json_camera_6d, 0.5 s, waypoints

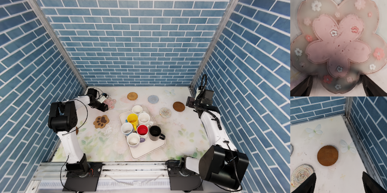R 349 37 730, 20 -12 97, 96 22 -17, 74. L -381 102 934, 14 36 92, 91 33 -26, 83. Camera 801, 1 -64 -77
{"right": {"position": [0.349, 0.037, 0.730], "rotation": [0.189, -0.968, -0.162, 0.962, 0.216, -0.167], "gripper": 0.074}, "left": {"position": [-0.381, 0.102, 0.934], "rotation": [0.394, -0.875, 0.280, 0.909, 0.326, -0.260], "gripper": 0.083}}

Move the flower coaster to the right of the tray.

{"right": {"position": [0.349, 0.036, 0.729], "rotation": [0.189, -0.968, -0.163, 0.962, 0.216, -0.164], "gripper": 0.073}, "left": {"position": [-0.381, 0.108, 0.934], "rotation": [0.394, -0.868, 0.302, 0.909, 0.319, -0.268], "gripper": 0.071}}
